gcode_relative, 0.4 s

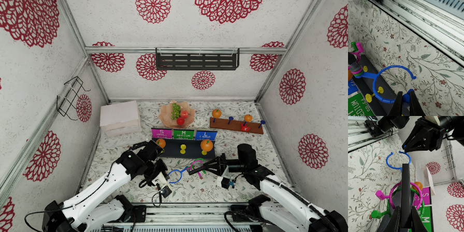R 166 -81 173, 6 96 -27, 47 21 86, 14. L 120 107 160, -2 -53 -85, -54 72 -44, 10. Camera -115 75 894, 63 -1 -78, 0 -100 0

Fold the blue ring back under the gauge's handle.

T1 G91 G1 X5.4 Y-17.8 Z29.1 A5.2 B11.0 C-11.7 S0.0
T2 G91 G1 X16.0 Y-30.8 Z15.9 A-22.1 B3.7 C12.0 S0.0
